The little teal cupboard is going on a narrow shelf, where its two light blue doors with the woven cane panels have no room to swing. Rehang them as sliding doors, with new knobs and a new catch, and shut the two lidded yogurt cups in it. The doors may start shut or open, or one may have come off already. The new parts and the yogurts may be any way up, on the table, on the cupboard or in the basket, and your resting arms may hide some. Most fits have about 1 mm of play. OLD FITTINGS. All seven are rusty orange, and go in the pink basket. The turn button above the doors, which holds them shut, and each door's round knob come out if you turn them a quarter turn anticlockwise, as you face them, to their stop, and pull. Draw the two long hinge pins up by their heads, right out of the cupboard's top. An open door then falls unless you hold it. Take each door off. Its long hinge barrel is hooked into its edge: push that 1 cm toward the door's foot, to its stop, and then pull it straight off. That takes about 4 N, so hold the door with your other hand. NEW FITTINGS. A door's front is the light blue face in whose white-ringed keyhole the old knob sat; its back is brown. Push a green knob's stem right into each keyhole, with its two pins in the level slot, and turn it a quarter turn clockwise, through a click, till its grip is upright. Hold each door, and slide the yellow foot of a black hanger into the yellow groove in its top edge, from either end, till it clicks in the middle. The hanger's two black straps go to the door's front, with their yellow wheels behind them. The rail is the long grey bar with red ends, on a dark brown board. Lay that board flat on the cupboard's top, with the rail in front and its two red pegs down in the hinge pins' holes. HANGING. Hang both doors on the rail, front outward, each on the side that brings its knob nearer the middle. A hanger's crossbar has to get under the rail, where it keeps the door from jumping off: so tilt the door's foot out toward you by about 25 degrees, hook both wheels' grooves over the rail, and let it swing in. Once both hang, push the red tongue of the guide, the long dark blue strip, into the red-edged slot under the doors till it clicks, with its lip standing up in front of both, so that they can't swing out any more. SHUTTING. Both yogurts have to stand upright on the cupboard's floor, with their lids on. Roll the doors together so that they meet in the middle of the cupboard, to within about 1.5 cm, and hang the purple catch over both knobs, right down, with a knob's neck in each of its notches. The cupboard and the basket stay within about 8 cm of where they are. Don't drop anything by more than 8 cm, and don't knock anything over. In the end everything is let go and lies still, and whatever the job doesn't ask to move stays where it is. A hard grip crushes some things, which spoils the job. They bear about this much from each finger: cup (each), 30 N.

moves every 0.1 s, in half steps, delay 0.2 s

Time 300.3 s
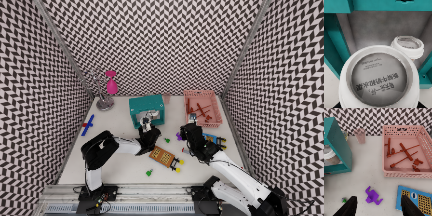C550 R532668357499550587600500502063 L466696379479527594597498523053

L478504521514490507500
L477510517511490507500
L478514514508490506500
L476518512506490508500
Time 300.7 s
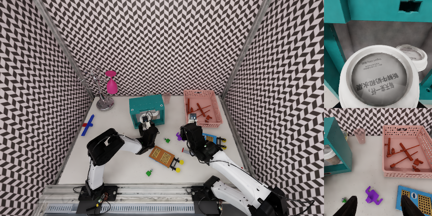C550 R532668357499550587600500502063 L466695384478519596597497523053

L476518512506490508500
L478516511505492506500
L480514507504492505500
L483510504503492503500
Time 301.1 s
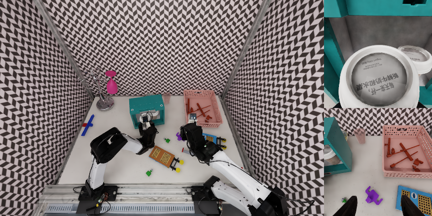C550 R532668357499550587600500502063 L465697386477516596597499524053

L486510502503492503500
L486512502503492503500
L486512502503492503500
L484512500501492504500
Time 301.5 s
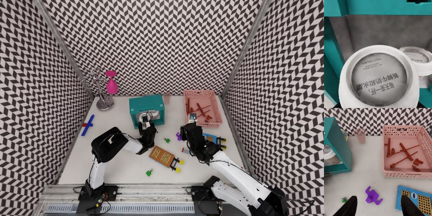C550 R532668357499550587600500502063 L464697386476515596597499524053

L487510500500494503500
L488504502
L493500501
L496502498
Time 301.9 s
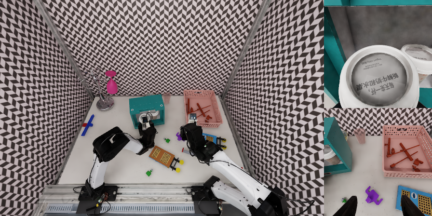C550 R532668357499550587600500502063 L463698387474514595596500526053

hold
L502504499
L502504499
L502504499
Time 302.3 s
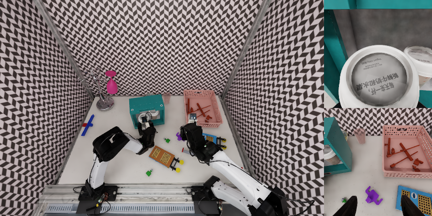C550 R532668357499550587600500502063 L462698387473514595596500528053

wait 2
L499500511504502502500
L498500523508502501500
L495502534511502501500
L492500543514502501500
L499492548517504499500
L506486547517506496500
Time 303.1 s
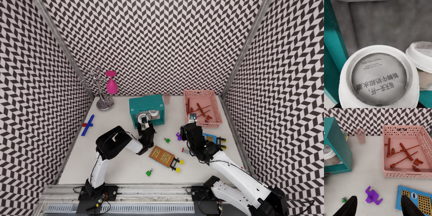C550 R532668357499550587600500502063 L460701389471512595596503529053

L511480538516508494500
L512482532512508495500
L511486528510508497500
L511488528509506498500
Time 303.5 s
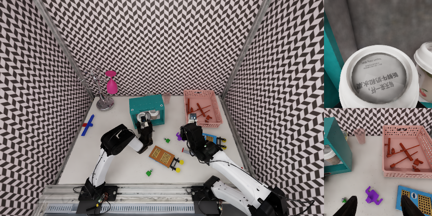C550 R532668357499550587600500501063 L458703394470507595595502530053

L511490525507506496500
L512492524506506498500
L511496525504506499500
L511498525504506499500
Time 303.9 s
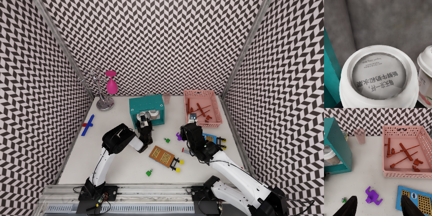C550 R532668357499550587600500501063 L457703396470505595595501530052

L510496521503506497500
L511496517502508499500
L513496512502508499500
L513496512502508499500
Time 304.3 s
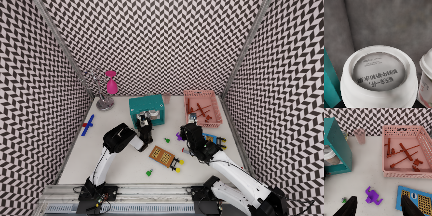C550 R532668357499550587600500501063 L457704398469504595595501531052

L512496511502506499500
L512494511502506499500
L511496509
L508496506
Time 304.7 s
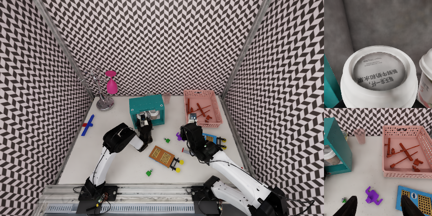C550 R532668357499550587600500501063 L457704399470504595595501530052

L505498503
hold
hold
hold
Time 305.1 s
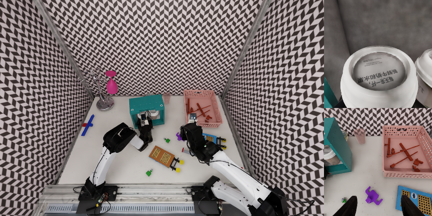C550 R532668357499550587600500501063 L458703400472504596596500528052

hold
L499498498500500500514
L500498500500500500512
L499498498500500500507
L499498498
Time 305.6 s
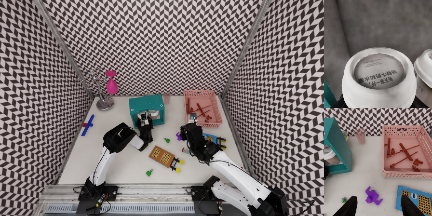C550 R532668357499550587600500501063 L458703400472504596596500528061

hold
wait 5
R519490497498498504500 L501500489
R536482496497496508500 L503498479496498501500
R554468493496496514500 L507498459489498499500
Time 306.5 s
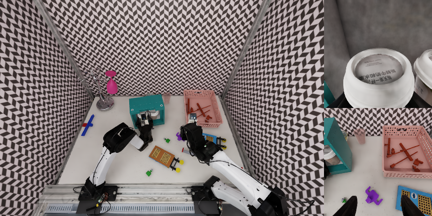C550 R533668357499550587600500501063 L458703400472504596596500528064

R556464489495490515500 L508496448483496499500
R535482489492486509500 L511494451486496499500
R532490488489484509500 L514484443483496496500
R532494488488484510500 L515482432479496494500
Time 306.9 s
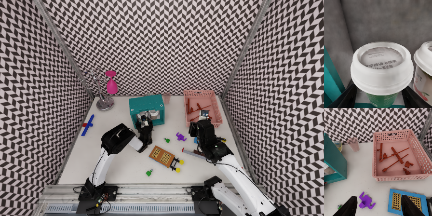C550 R545660358501547588600508494063 L459704395473509596596503527064

R535490491489488509500 L511482430476496494500
R538480492493490511500 L526478435479506494500
R536478493495488512500 L534488442480516496500
R544480494493490514500 L537500442479522500500
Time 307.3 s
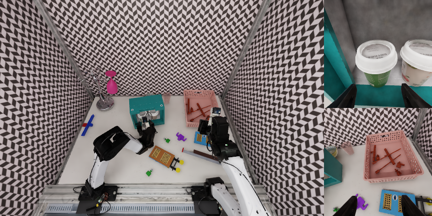C550 R556656358501548588599512492063 L463699387475517595597501525064

R546480495493492514500 L546504450483528499500
R541482496492492512500 L551500459486532496500
R543484498495494512500 L553498463488534495500
R521492497495490510500 L539496472490524495500
